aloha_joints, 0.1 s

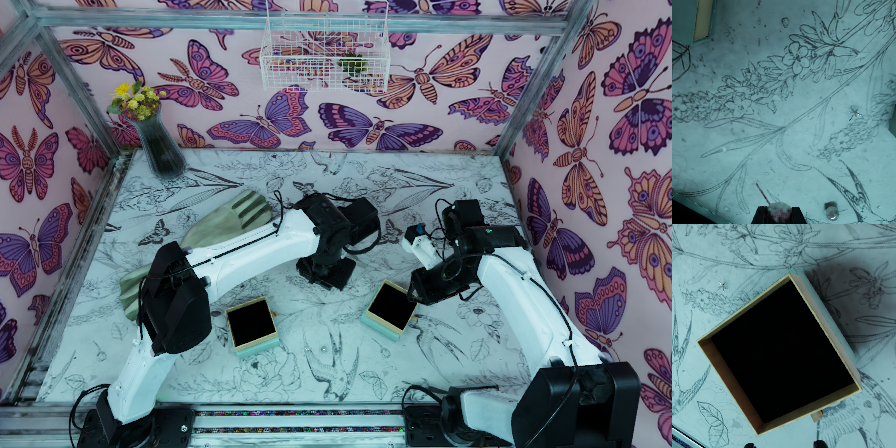R joints 4 74 57 -65 -19 -18, 223 -233 138, 9 34 -94, 41 -87 -28, 27. L joints -54 128 116 -77 -3 -26, 264 -49 106, 5 1 -100, -47 -88 -3, 12. Camera -93 -48 851, 56 -3 -83, -1 -100 3
[-0.943, 2.232, 2.032, -1.341, -0.046, -0.453, 0.12, 0.075, 1.288, 0.988, -1.140, -0.334, -0.315, 0.28]

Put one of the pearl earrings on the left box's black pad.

[-0.913, 2.012, 1.777, -1.258, -0.035, -0.268, 0.09, 0.146, 1.346, 1.019, -1.111, -0.280, -0.137, 0.28]
